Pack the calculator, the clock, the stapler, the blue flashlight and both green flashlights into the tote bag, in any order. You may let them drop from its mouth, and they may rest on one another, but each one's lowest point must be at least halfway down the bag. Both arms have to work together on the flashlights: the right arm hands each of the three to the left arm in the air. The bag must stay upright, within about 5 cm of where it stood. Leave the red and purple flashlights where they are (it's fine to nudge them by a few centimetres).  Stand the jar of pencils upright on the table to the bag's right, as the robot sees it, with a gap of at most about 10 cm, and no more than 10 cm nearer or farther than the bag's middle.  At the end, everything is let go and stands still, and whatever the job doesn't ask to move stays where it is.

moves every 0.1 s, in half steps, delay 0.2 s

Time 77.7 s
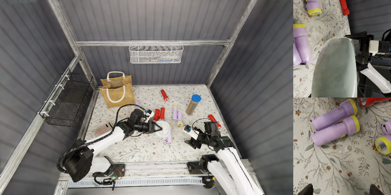C551 R568696328452577542557491582067 L519676335590543506543412479038

R511472538515516515507 L479460550517492514490
R520470546517524516500 L475448564518490513490
R512476536513518515500 L484460553516492512490
R508476535515518515507 L481470551515492515490
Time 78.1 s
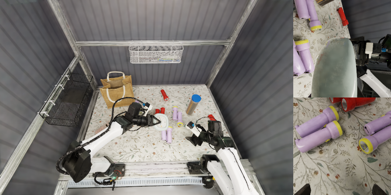C551 R571693334455573552566488575073 L516667342589544514546416472038

R511478537515520515507 L476480555511490518490
R519478543515526516500 L470472569514488519490
R513486532512520513500 L479476556513490515490
R513488532512522513505 L476474555515492516490
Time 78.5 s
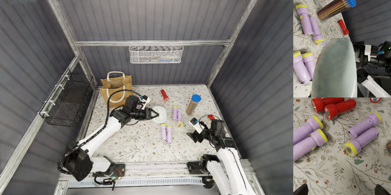C551 R575690339458567561574487566080 L512659350586546521551420467038

R516490533512524513505 L472478556514492519490
R524488539513530515500 L464470571517490522490
R522492531512524511500 L470480556513492517490
R522492533512526511500 L467482553514492519490
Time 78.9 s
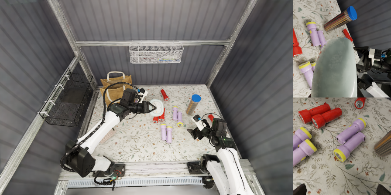C551 R577687344462562569582488556084 L508652359583548529556426462038

R522492533512528511500 L464486554514492521490
R528490538513532511500 L456478571517490524490
R521492529513524509500 L467484558514492519490
R522490531513526509506 L462488557514492521490
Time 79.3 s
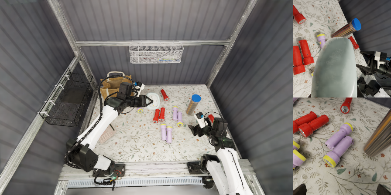C551 R581686348469557576589490544084 L502646367578551536562434458038

R522490533513528511506 L458492556513492523490
R525488536516532512500 L448486571515490525490
R518492528513524511500 L458492558512490521490
R518492528513526511500 L457496554512490521490
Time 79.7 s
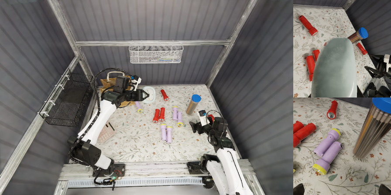C551 R584684353477552583594491532089 L496641375572553544569443455038

R519490530513528511500 L452500556512492526490
R522490531516532512500 L441492569514490527490
R518492526513526509500 L452498558513490523490
R520490532515526510500 L451504554511490524490
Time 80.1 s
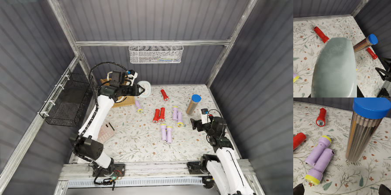C551 R587683356486547587598494519089 L489637383566555551575453454038

R520488540515528510500 L447506555510490526490
R522490548518530511500 L433498569515488529490
R516490535515524508500 L446504557511490524490
R513490544514518506500 L445510553510490526490
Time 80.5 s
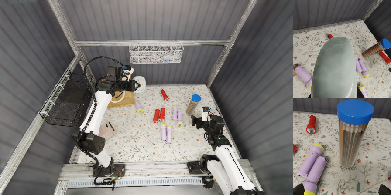C551 R589682361495544589600497507089 L480635391558557559582465454038

R507492554514510504500 L443512554510492528490
R505490567513506502500 L430508566513490530490
R501480554515504502500 L443512554509490524490
R498462536520502503500 L442516552510490526490
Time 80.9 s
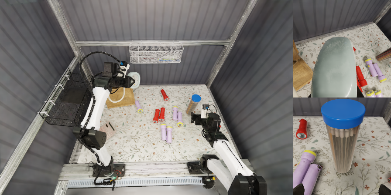C551 R591687368500546589600499501089 L472633398549558565586477455038

R497448520523502502500 L440518553510490528490
R496456516519502501500 L427514565513488530490
R495462512517502501500 L439514555509490524490
R495466510515500502500 L437516556510490526490
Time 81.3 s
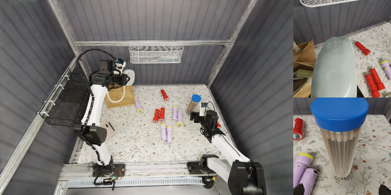C551 R592687371501545589600499499089 L463633405540559570590490457038

R496472507513500501500 L435516556510490528490
R499482504508500500500 L425514563513488532490
R499490502 L438514551511490524490
L434514554512490526490
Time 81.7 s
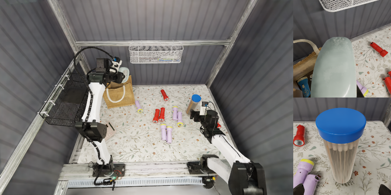C551 R591683373501540592600500499089 L453634411530559575592502461038

L438510558514490525490
L437510562516490527490
L438510560514490525490
L456506548512492519490
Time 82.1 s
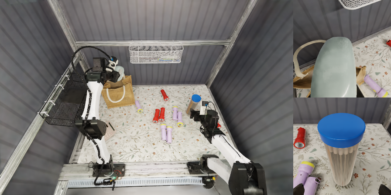C551 R591683373501539592600500499089 L444636416522558578592514464038

L468512540510494514490
L478518531509494510490
L480526531507494508490
L481526522504494507490
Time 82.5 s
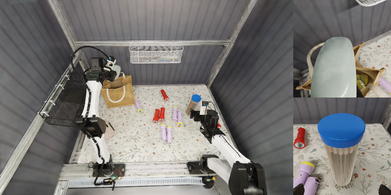C551 R591682373501539592600500499089 L439637421517557581592521466038

L480506518510494507490
L480500518512494507490
L482496516512492507490
L483486513512492507490
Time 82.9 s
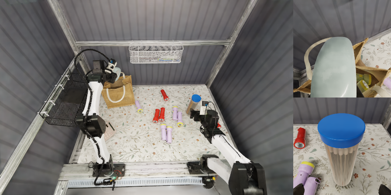C551 R591682373501539592600500499089 L438645423515559579591522465038

L486474510514494506490
L487470506514494504490
L488470503512494505490
L490472503509494504490
